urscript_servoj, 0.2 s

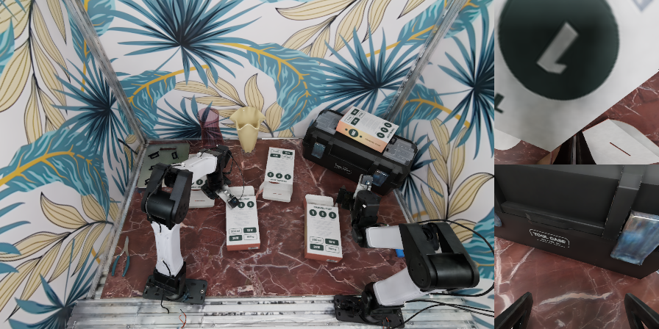R joints 6 89 21 48 18 4, 388 -309 89, 90 -21 -38, -20 -98 4, 90. L joints -13 112 76 -53 -1 115, 350 227 28, 2 3 -100, -78 63 1, 2. Camera -135 55 883, 61 6 -79, 10 -100 0
servoj([0.1114, 1.5614, 0.3748, 0.8356, 0.3135, 0.0613]) # right
rq_move(0) # right
servoj([-0.2349, 1.9481, 1.3341, -0.9257, -0.0193, 2.0133]) # left
rq_move(250) # left

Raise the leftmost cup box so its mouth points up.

servoj([-0.2315, 1.9493, 1.3418, -0.9380, -0.0182, 2.0127]) # left
rq_move(255) # left
